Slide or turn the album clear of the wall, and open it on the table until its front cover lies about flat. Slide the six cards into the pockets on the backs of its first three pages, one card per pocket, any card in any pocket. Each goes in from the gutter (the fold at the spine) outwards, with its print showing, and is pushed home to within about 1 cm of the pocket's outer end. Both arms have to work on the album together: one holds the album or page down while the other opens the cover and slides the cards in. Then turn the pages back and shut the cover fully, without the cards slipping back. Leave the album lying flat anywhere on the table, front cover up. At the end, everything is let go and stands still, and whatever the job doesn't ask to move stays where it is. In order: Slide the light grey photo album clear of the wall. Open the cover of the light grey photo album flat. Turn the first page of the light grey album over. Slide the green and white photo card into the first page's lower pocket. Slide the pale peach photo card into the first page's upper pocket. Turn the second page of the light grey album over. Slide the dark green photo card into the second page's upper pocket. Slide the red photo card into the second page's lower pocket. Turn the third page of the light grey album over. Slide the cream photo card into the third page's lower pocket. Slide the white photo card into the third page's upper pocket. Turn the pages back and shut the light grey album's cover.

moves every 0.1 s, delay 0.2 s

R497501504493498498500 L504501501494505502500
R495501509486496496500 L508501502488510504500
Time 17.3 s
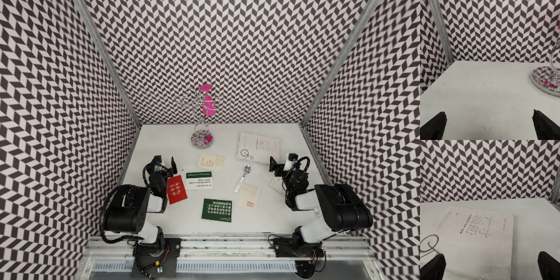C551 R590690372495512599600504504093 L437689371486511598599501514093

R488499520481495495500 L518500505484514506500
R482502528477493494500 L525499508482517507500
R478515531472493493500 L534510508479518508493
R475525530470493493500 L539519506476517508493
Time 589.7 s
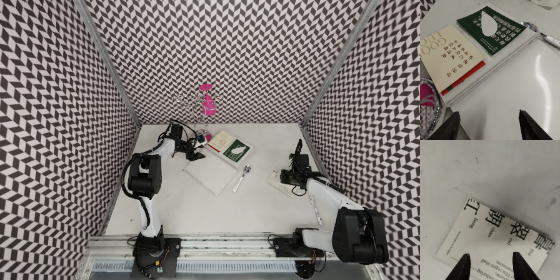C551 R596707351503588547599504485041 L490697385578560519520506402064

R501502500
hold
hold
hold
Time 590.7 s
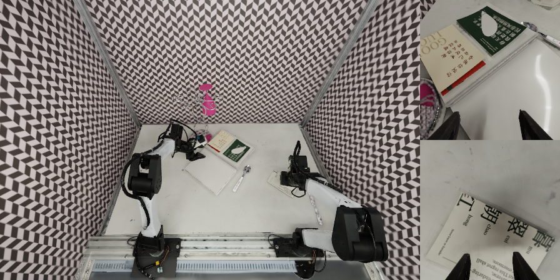C551 R597710350506589545599501485041 L490697385578560519520506402064

R500521503
R500512506504501500500
R500510508505500500500
R500509506504500500500
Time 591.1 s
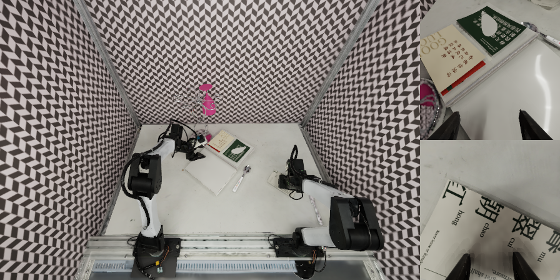C551 R597718349506591542599501483041 L490697385578560519520506402064

R500511503
R498512497498501500500
R497512493496502500500
R492512489494506501500
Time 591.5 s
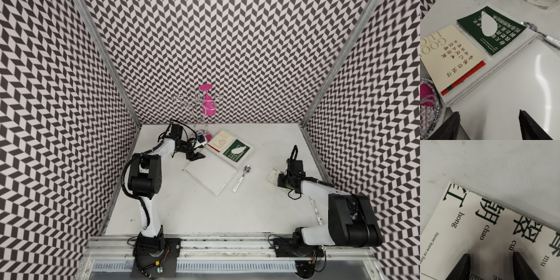C551 R597719353507587549598502483041 L490697385578560519520506402064

R488512487494510502500
R483512486493514502500
R482513485493518502500
R481512485492520503500
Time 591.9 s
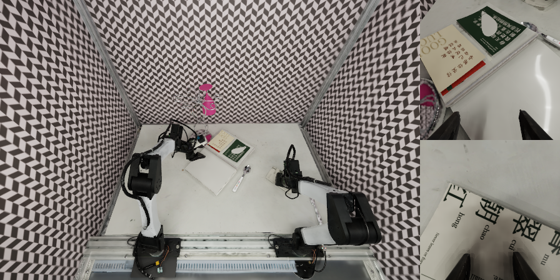C551 R595719354511586551597501477041 L490697385578560519520506402064

R483512484492522503500
R484512483492523503500
R484512482492524502500
R486512481491522502500
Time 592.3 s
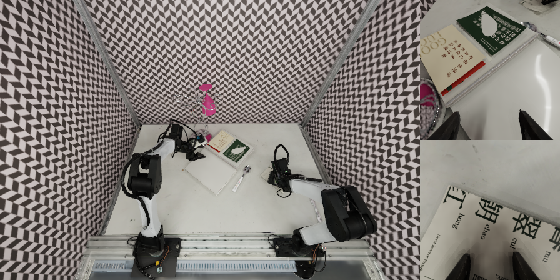C551 R588719355518585550593503462041 L490697385578560519520506402064

R488512481491521503500
R493511480491517503500 L506492496497492499500
R494512480491514502500 L512484492494485498500
R497510480491509502500 L522481485492480497491
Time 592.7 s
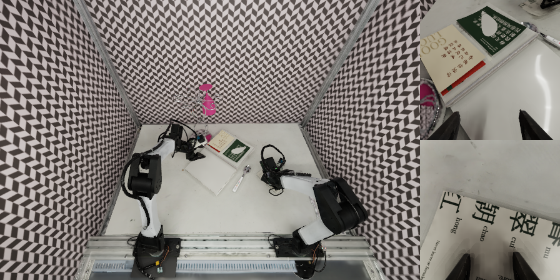C551 R583719355526585546584504445041 L490697385577560519520505402064

R499508482491506501500 L532474483494479497491
R500507482491503501500 L533473486497480496495
R500502483491501501500 L532479488497480497489
R500497484491500501500 L530485489497480497489
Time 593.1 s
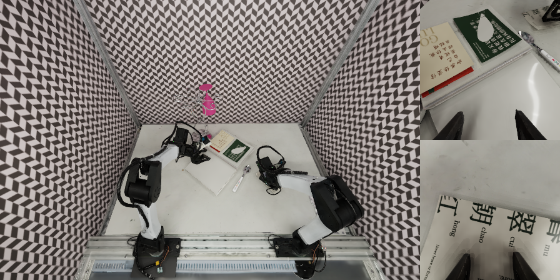C551 R581719355529585544578505438041 L498695378575562524534495406056

R500493485491500501500 L531488488497480497493
R500492487493500501500 L523488493499483497500
R500483491495500501500 L523487493500483497490
R499474495497500501500 L525486492500483497490
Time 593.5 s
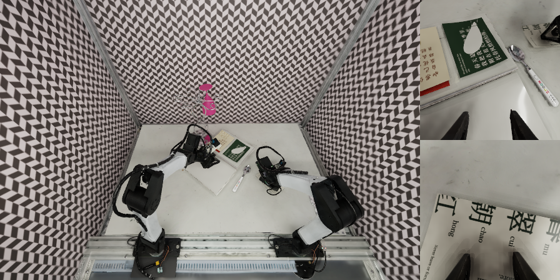C551 R581719352529587539578502437041 L510694371572563529546489412045

R499466498 L529487487499483497495
R499471498 L524487490501486496500
R501480496500495501500 L522488492501485496491
R503488494500491501500 L523489491501484496491
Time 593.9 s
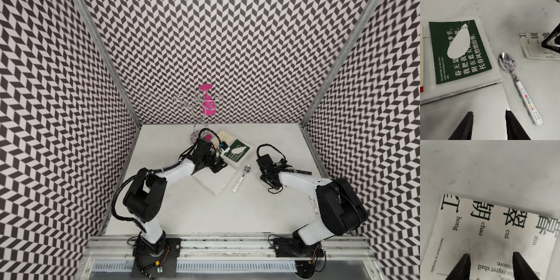C551 R581713352529588538578502437041 L520694365569565534555485418036

R504490494501487501500 L529489488500483496495
R503492496501488501500 L524488490501486496500
R504493499502487501500 L523490491501485496490
R504493501503485501500 L524492493500484496490
